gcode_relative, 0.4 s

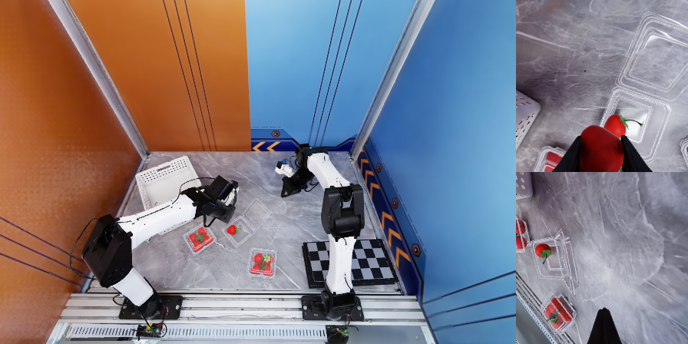R 388 -162 130, -8 49 -87, 48 -74 -47, 0. L 311 65 123, 38 -20 -91, -48 -88 -1, 35. Camera -132 -66 892, 65 1 -76, 1 -100 -1

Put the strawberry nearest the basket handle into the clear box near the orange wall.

T2 G91 G1 X-10.7 Y-12.7 Z-18.3 A0.2 B0.0 C-3.1 S31.9
